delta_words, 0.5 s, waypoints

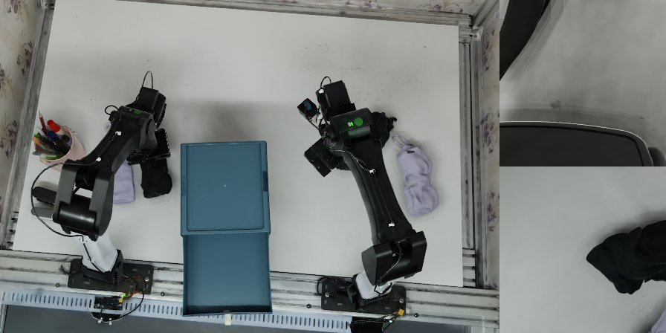R 189 1256 373, 4 99 13, 76 -11 64, 87. L -248 1441 412, -1 100 -1, 98 1 22, 55. Camera 1455, 0 97 26, 100 0 0

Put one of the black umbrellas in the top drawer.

R right 26 down 22 away 23 tipnear 1 cw 19 tipleft 1 open 1 L right 1 up 70 near 2 cw 1 close 42
